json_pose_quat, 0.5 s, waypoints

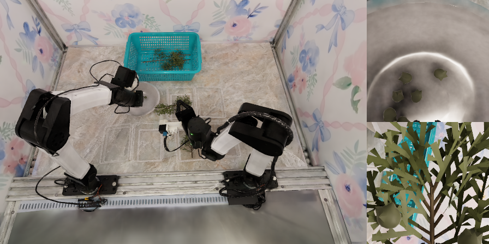R 278 -44 136, 94 33 -8, 0 23 97, 7. L 356 143 47, 43 -20 -88, -15 -98 14, 13. Camera -169 -39 838, 46 -2 -89, -4 -100 0
{"right": {"position": [0.278, -0.044, 0.136], "rotation": [0.448, 0.356, 0.645, 0.507], "gripper": 0.007}, "left": {"position": [0.356, 0.143, 0.047], "rotation": [0.088, 0.968, -0.056, 0.227], "gripper": 0.013}}

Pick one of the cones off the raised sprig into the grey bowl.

{"right": {"rotation": [0.449, 0.356, 0.644, 0.507], "gripper": 0.000}, "left": {"gripper": 0.024}}
